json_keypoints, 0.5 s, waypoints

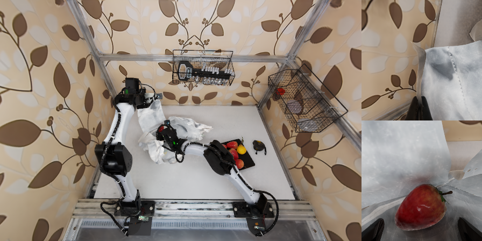R 454 190 46, 80 42 -43, 36 -91 -22, 91. L 514 267 295, 74 -17 -65, -67 -14 -73, 2. Camera -122 69 890, 62 0 -78, 1 -100 0
{"right": {"points": [357.9, 138.9, 97.5, 433.5, 240.1, 58.3, 473.6, 139.4, 33.4]}, "left": {"points": [424.8, 286.8, 373.1, 506.4, 265.2, 287.1, 521.0, 268.2, 302.9]}}

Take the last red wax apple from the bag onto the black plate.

{"right": {"points": [357.5, 140.5, 97.3, 431.9, 243.1, 59.0, 473.3, 142.6, 33.2]}, "left": {"points": [427.6, 294.8, 367.5, 510.1, 282.6, 280.7, 523.5, 285.6, 295.3]}}
